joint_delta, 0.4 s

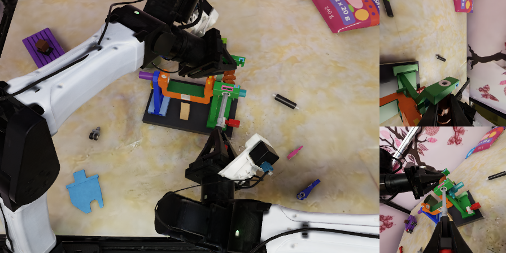R joints 79 90 46 -10 76 95, 217 -35 164, 98 -5 -18, -16 -73 -66, 15. L joints -33 115 98 -35 35 -41, 376 -58 170, 12 -74 -66, -14 -67 73, 17. Camera -2 12 712, 41 1 -91, 1 -100 -1

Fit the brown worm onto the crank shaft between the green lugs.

R475479472602473417485 L500500500500500500483
